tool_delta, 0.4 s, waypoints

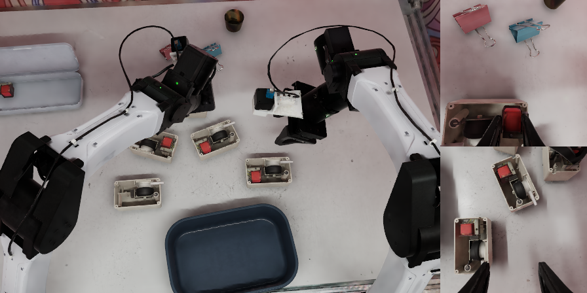R 138 777 359, -50 87 -1, -1 0 100, 53. L -34 814 451, 16 82 55, 98 -22 5, 21. Camera 878, 2 93 38, 100 -2 0

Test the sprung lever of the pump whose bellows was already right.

R500500500500500500501 L495497508505500502493
